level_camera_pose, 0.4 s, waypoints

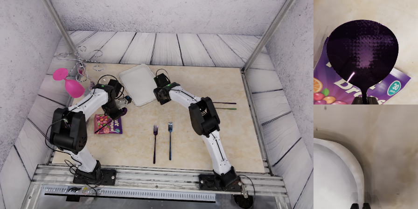R 13 907 594, -24 88 40, 43 47 -77, 4. L -224 849 424, -1 100 -1, 69 0 -72, 4. Camera 927, 0 86 51, 100 0 0
R503727398476588540543547423004 L444712356499600499569500428004

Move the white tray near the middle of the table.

R507712398475589537549545425000 L444712356499600499569500428000
